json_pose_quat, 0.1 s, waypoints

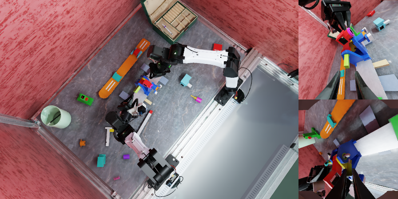R 367 -38 165, 16 46 -87, -47 -74 -48, 11. L 367 113 148, 30 -91 -27, -74 -4 -67, 31. Camera 149 255 1323, 13 -16 -98, -77 -64 0
{"right": {"position": [0.367, -0.038, 0.165], "rotation": [0.250, -0.933, 0.257, -0.017], "gripper": 0.011}, "left": {"position": [0.367, 0.113, 0.148], "rotation": [0.144, 0.424, -0.676, 0.585], "gripper": 0.031}}

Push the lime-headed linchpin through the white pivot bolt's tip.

{"right": {"position": [0.368, -0.037, 0.171], "rotation": [0.261, -0.932, 0.249, -0.028], "gripper": 0.000}, "left": {"position": [0.375, 0.111, 0.145], "rotation": [0.180, 0.404, -0.665, 0.602], "gripper": 0.032}}
